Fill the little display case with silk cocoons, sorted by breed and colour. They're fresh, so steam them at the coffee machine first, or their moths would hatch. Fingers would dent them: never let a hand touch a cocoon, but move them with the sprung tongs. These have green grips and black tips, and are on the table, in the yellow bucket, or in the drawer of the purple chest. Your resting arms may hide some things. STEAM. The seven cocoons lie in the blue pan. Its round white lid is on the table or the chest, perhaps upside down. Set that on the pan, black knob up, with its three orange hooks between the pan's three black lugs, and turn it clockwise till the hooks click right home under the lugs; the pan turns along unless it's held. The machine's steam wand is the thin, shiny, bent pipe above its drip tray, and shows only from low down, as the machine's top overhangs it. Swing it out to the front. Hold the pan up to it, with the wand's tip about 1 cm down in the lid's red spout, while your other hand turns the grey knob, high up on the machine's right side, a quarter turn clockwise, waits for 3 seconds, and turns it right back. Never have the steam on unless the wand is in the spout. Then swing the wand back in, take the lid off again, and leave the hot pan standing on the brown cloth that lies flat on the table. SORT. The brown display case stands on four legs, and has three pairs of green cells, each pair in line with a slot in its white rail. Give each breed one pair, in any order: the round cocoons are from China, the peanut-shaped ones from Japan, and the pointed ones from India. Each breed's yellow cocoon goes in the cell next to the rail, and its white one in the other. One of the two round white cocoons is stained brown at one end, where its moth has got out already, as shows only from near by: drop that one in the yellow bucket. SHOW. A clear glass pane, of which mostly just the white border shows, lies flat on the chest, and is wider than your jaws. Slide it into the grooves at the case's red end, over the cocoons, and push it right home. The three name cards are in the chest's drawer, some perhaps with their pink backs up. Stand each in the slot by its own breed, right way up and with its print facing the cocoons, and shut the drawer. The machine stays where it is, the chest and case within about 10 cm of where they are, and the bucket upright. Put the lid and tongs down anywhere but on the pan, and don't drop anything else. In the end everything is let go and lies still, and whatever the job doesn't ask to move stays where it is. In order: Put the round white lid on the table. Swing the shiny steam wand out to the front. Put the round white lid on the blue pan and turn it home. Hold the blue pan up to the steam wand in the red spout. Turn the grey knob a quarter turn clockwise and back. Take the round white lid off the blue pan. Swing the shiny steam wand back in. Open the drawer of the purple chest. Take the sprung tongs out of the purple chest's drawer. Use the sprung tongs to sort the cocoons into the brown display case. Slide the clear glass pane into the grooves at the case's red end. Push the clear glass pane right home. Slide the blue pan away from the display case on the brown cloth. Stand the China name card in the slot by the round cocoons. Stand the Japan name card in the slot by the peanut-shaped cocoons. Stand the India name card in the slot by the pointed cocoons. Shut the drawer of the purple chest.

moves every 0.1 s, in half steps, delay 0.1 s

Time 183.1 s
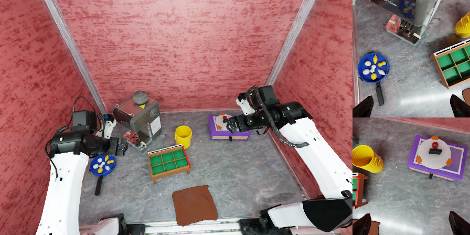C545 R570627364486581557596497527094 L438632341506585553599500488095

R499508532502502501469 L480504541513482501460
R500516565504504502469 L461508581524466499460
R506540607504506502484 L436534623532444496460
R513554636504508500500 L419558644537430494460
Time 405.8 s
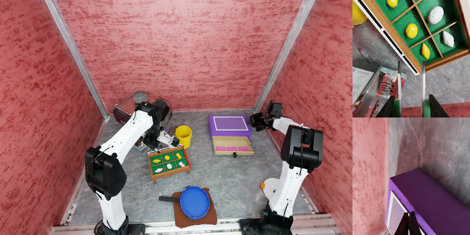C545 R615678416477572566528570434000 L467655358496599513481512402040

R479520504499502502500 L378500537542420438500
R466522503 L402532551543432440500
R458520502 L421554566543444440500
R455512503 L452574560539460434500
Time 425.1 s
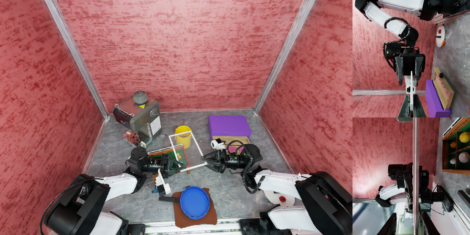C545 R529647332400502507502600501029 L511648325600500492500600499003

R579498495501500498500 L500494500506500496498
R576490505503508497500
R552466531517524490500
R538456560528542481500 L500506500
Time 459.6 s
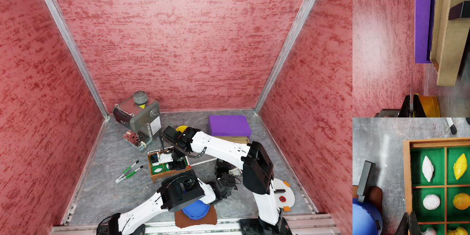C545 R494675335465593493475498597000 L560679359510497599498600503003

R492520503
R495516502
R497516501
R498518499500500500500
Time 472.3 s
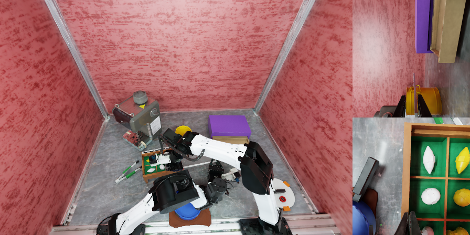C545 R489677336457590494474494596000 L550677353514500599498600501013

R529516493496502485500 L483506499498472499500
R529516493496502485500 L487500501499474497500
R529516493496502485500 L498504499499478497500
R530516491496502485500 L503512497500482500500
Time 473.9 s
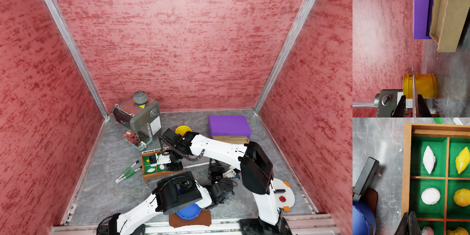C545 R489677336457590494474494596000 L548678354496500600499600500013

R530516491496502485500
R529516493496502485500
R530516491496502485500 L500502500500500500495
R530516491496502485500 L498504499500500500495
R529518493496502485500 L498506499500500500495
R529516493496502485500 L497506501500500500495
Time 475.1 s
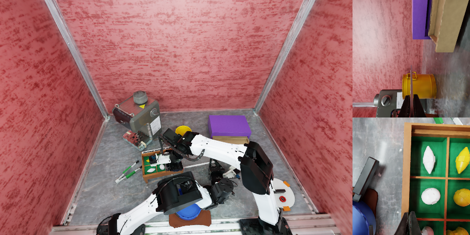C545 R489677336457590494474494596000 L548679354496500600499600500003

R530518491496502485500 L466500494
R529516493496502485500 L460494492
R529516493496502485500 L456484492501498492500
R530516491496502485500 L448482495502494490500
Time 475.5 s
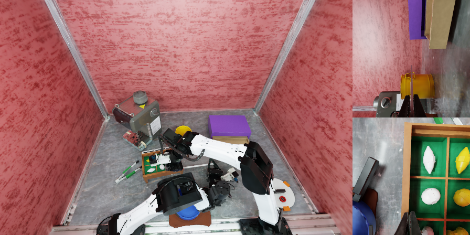C545 R489677336457590494474494596000 L547681351502500600496600500003

R530516491496502485500 L450484500501490492500
R527518492495502487500 L443484502501484492500
R527516492495502487500 L436484501501480492500
R527516492495502487500 L431484503501480492500
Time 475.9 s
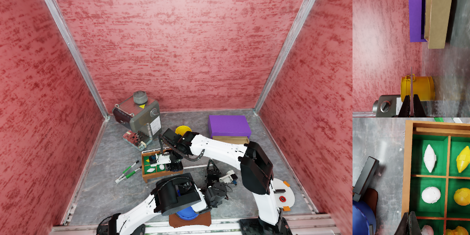C545 R489677336458590494474494596000 L546681350508500600496600500003

R527516492495502487500 L433484504501476492500
R527516492495502487500 L428486506501474492500
R527516494497502488500 L423488506499472493500
R527516494497502488500 L419488507501470494500
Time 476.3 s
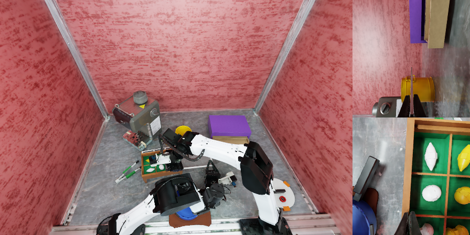C545 R490677336458591494474494596000 L546681349511500599496600500003

R525516493497502488500 L418488508499468493500
R525516493497502488500 L419488511501466494500
R525516493497502488500 L421488512501466494500
R525516493496502489500 L422488514501466494500
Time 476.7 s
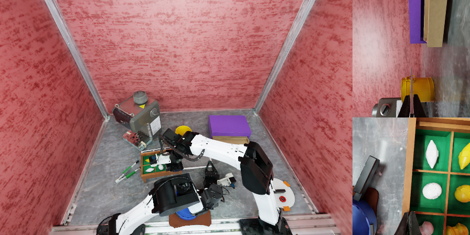C545 R490677336458591494474494596000 L545681349513500599496600500003

R525516493496502489500 L422490514501464494500
R525516493496502489500 L422490514500464496500
R525516493496502489500 L422490514498464495500
R525516493496502489500 L422490514498464495500
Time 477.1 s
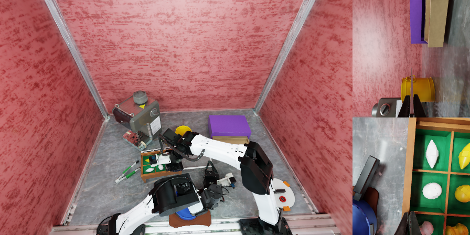C545 R490677336458591494474494596000 L545681348513500599497600501003

R525516493496502489500 L422490514500464496500
R525516493496502489500 L422492514500464496500
R525516493496502489500 L422492514500464496500
R525516493496502489500 L422492514500464496500
R525516493496502489500 L422492514500464496500
R525516493496502489500 L422492514500464496500
R525516493496502489500 L500500500500500500500
R525518493496502489500
R525516493496502489500 L497500503
R525516493496502489500 L495500502
R525516493496502489500 L492498509500492500500
R525516493496502489500 L487498516498486499500
R525516493496502489500 L484492522499480497500
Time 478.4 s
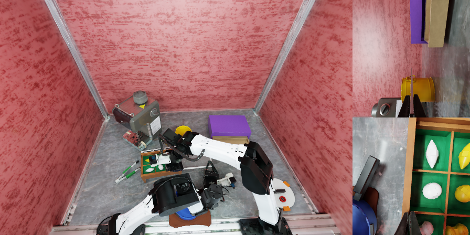C545 R490677336458591494474494596000 L545680349513500599497600500003

R525516493496502489500 L481490524500478496500
R525516493496502489500 L473494521498478499500
R525516493496502489500 L466500518497480501500
R525516493496502489500 L468502514498484504500
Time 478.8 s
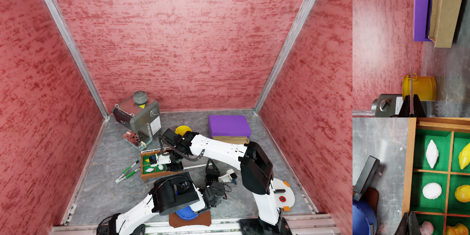C545 R490677336458591494474494596000 L544679351507500600500600500003

R525516493496502489500 L466500514499482502500
R525516493496502489500 L465498511499482502500
R525516493496502489500 L465498511499484502500
R525516493496502489500 L465498511499484502500
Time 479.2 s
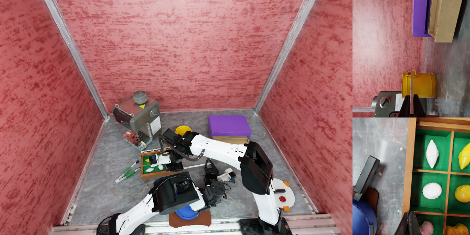C545 R490677336458591494474494596000 L543679352503500600500600500003

R525516493496502489500 L462496512499484502500
R525516493496502489500 L465498511499484502500
R525516493496502489500 L468498508499486502500
R525516493496502489500 L471496507499488502500
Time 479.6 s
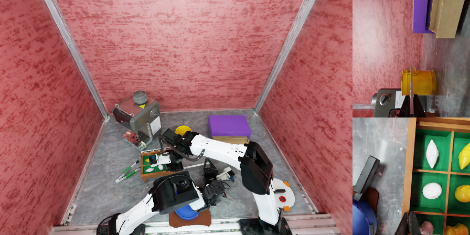C545 R490677336458591494474494596000 L542679352501500600500600500003

R525516493496502489500 L473498506499488502500
R525516493496502489500 L473496506499488502500
R525516493496502489500 L473496508499488502500
R525516493496502489500 L473496506499488502500
R525516493496502489500 L473496506499488502500
R525516493496502489500 L475496507499490502500
R525516493496502489500 L480492507500490500500
R525516493496502489500 L482492506501492498500
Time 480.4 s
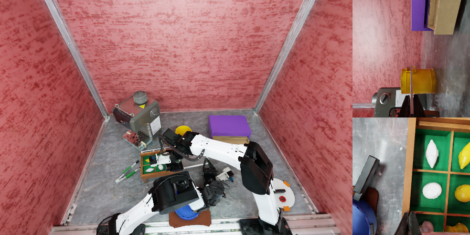C545 R490677336458591494474494596000 L540680352499500600498600500003

R525516493494502489500 L489492506501494498500
R525516493494502489500 L489492506501494498500
R525516493494502489500 L489492506501494498500
R525516493496502489500 L489492506501494498500
R525516493496502489500 L491494507
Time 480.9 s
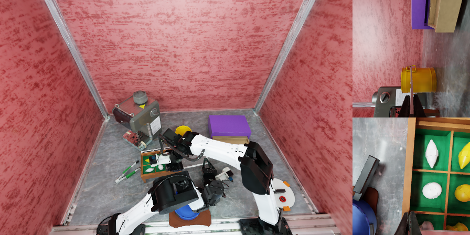C545 R490677336458591494474494596000 L540679352499500600499600500003

R525516493494502489500 L491496505
R525516493494502489500 L495498502
R524516491494502489500
R524516491494502489500
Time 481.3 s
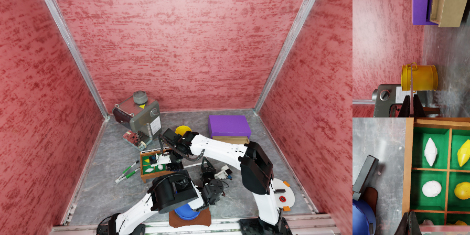C545 R490677336459591495474494596000 L538679353495500600499600500003

R524516491494502489500 L507498499
R524516491493502491500 L508498497
R524516491494502489500 L508500497
R524516491494502489500 L507500499
R524516491493502491500 L507498499
R524516491494502489500 L507498499
R524516491494502489500 L507498499
R524516491494502489500 L493498495501500498500
R524516491494502489500 L483498493501496498500
R524516491494502489500 L481498494
R522516490493502491500 L483498495501496498500
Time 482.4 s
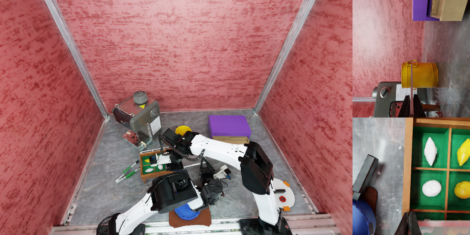C545 R490677336459591495474493596000 L535679353492500600499600500003

R522516490493502491500 L487496494501498498500
R524516491493502491500 L485498494501498498500
R522516490493502491500 L490498493
R522516490493502491500 L492498492499500497500
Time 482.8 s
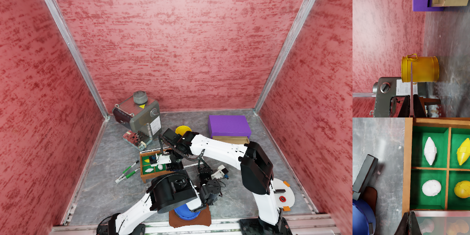C545 R490677336459591495474493596000 L532679352489500599498600500003

R522516490493502491500 L492498492
R522516490493502491500 L494500493499502497500
R522516490493500491500 L500500496
R522516490493502491500 L506500496
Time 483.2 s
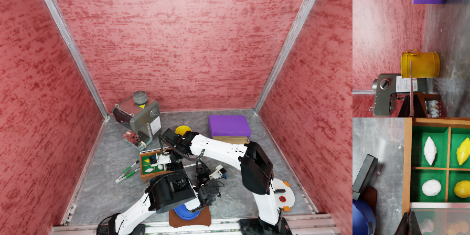C545 R490677336459591495474493596000 L529679352487500599499600500003

R523516488493502491500 L508500497
R523516488493502491500 L508500497
R522516490493500491500 L508500497
R522516490493502491500 L508500497
R522516490493502491500 L508500497
R523516488493502491500 L510500498
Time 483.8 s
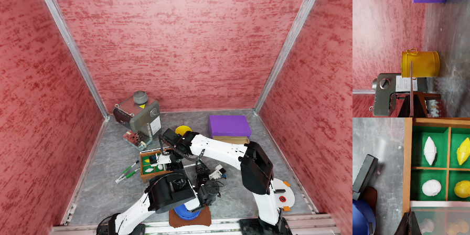C545 R490677336459591495474493596000 L529679352487500599499600500003

R523516488493500491500 L510500498
R523516488493502491500 L510500498
R522516490493502491500 L510500498
R522516490493502491500 L510500498
R522516490493502491500 L510500498
R523516488493500491500 L508504497500504500523
R523516488493502491500 L507508499500504500523
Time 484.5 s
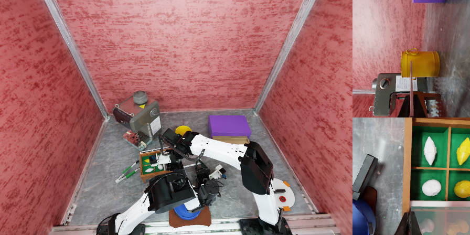C545 R490677336459591495474493596000 L529679352487500599499600500012

R523516488493502491500 L507506499500504500514
R523516488493502491500 L507506499
R523516488493502491500 L520506489500510500500
R523516488493502491500 L533506479501518498500
R525514487491502490500 L551506463502528501500
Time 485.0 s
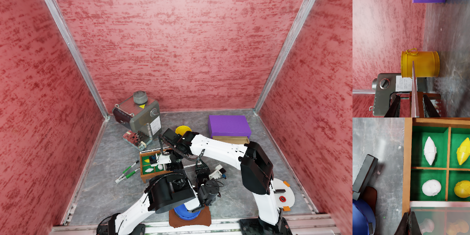C545 R490677336459591495474493596000 L529679351487500599500600500026

R526512485492502488500 L563506449501536503500
R532490481489502484500 L562500446500538504500
R538468477486502481500 L555496454499536506500
R535444478487500484500 L538476473499530506500
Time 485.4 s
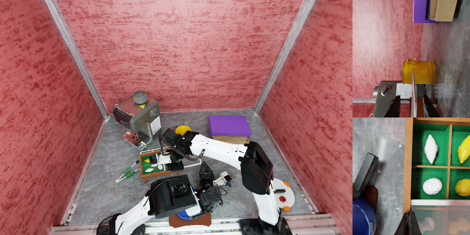C545 R492677336463593495474495597000 L537678343503500600500600500026

R527420479489500491500 L526460485499526508500
R499392497499506506500 L520452500497524507500
R465362526515512526500 L520454509494524504500
R444332574533536549500 L512468549484516487500
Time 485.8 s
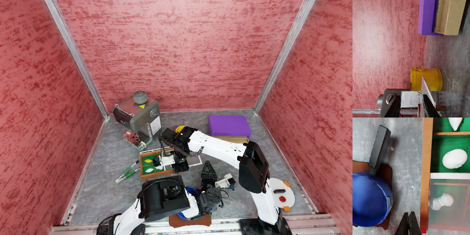C545 R500673333480597490477505597000 L540668342513500599502600500026

R441318607545560563500 L502484586475510472500
R456300623549572573500 L483496610468502462500
R462268629555576585500 L476500616464498458500
R473250619555574591500 L461508605460496457500
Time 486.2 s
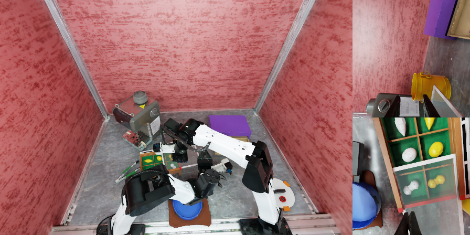C545 R500661347472595514506488599000 L534661359510508599521597490026

R483248610553572595500 L454516596456494455500
R495254598549570595500 L438526584453490453500
R507256590547568594500 L428532576449486452500
R517264577543564592500 L417534560446482448500
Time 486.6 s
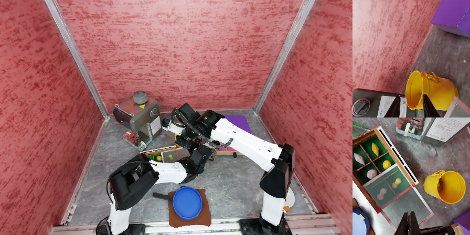C545 R505642360462582542545477586000 L522660376505524597546586476026

R526270566540560594500 L411536549446478444500
R541312542528554582500 L400538535443470441500
R560346522518548569500 L379540533439462439500
R576410500500544550500 L361538525436452440500
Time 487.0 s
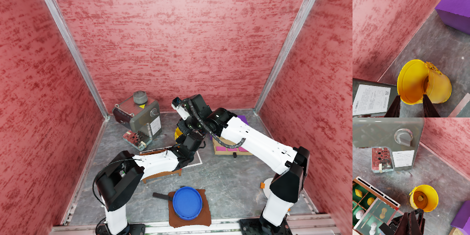C545 R506628374457561566577487562000 L514664377506548588568562461026

R586468478486538533500 L348524524437444438500
R576534454471526518500 L359500514445440435500
R537554466472522520500 L421494475449454437500
R522548479478524525500 L468518438446466444500
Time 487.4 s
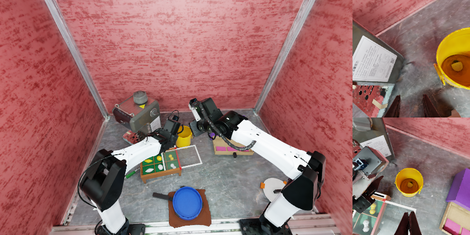C545 R524644369476576560589493545000 L486664383497568574593529478026

R517530490486526529500 L470538428439468450500
R513522495490526528500 L462538427440464457500
R510518498493526527500 L459526428444462458500
R506514496495524526500 L472512434452464460500
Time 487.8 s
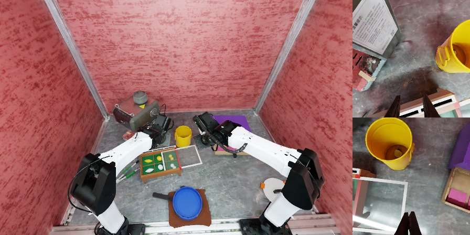C545 R533661364489587548594494534000 L481667375502582557599505490026

R503518497496524524500 L478502440457466462500
R497506503501520524500 L481506453467470471500
R487494510504516526500 L483514462473476477500
R473468523513510530500 L490526472480486485500
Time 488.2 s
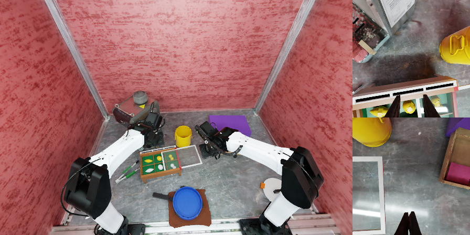C545 R542676356501594534597491522000 L475666367508590543598486512026

R461452531519506532500 L495536481484494491500
R453440539523504534500 L499536482486498496500
R450436541523502534500 L503528488490502498500
R450436541523500534500 L504520495493502497500
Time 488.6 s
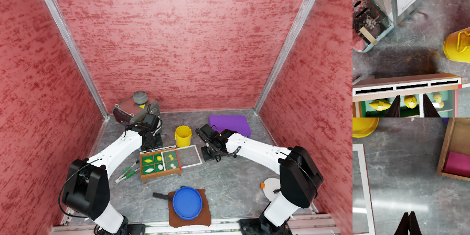C545 R544678355503595532598490520000 L474669365509591539597483516026

R450436541523500534500 L504518495494502499500
R448434541524500534500 L504518495494502499500
R450434541525500533500 L502518494494504499500
R454436541525500528500 L502518494494504499500
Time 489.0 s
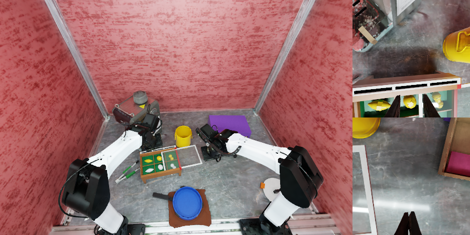C545 R542677356499594533598495519000 L474669365510591539597483517026

R463446536521498522500 L502516496496502500500
R474466526515498515500 L501512498
R487488514508500508500 L500510500
R495500507 L500508500
